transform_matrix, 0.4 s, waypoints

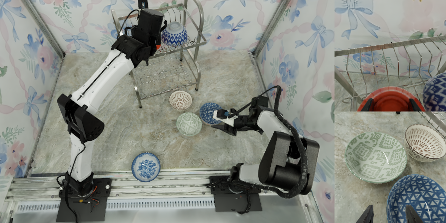R 247 -239 94, 31 75 -58, 95 -23 21, 38. L 525 46 351, 93 9 -36, 9 -100 0, 39. Camera -105 -19 836, 48 -2 -88, -2 -100 1
right matrix: -0.027 0.949 0.313 0.247 0.614 -0.231 0.754 -0.239 0.789 0.213 -0.577 0.094; gripper: 0.038
left matrix: 0.361 0.094 0.928 0.525 0.039 -0.996 0.086 0.046 0.932 0.005 -0.363 0.351; gripper: 0.039

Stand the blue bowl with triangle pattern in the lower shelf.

right matrix: -0.033 0.932 0.360 0.261 0.621 -0.263 0.738 -0.217 0.783 0.248 -0.571 0.054
left gripper: 0.034
